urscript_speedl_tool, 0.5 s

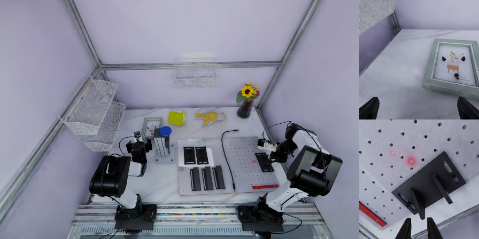R 499 786 366, -10 99 1, 58 6 81, 17. L -275 784 496, -30 33 89, 95 12 28, 95. Camera 879, -2 76 65, 100 3 0

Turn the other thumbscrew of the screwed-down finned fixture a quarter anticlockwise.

speedl(in_tool([0.039, 0.037, 0.001, 0.00, -0.11, 0.71]), a=5) # right
rq_move(209) # right
speedl(in_tool([0.000, 0.000, 0.000, 0.00, 0.00, 0.00]), a=5) # left
rq_move(0) # left
